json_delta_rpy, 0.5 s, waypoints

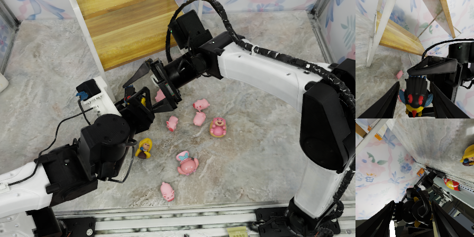R 267 75 199, -35 88 -32, -61 -48 -64, 72. L 267 79 203, 93 -25 -26, -3 -78 63, 63. Camera -41 -4 701, 45 -2 -89, -5 -100 0

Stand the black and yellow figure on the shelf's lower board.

{"right": {"position": {"x": 0.0, "y": 0.0, "z": -0.1}, "grip": 0.74}, "left": {"position": {"x": 2.6, "y": -1.3, "z": 0.9}, "rotation": {"roll": 0.9, "pitch": -0.2, "yaw": -1.2}, "grip": 0.54}}
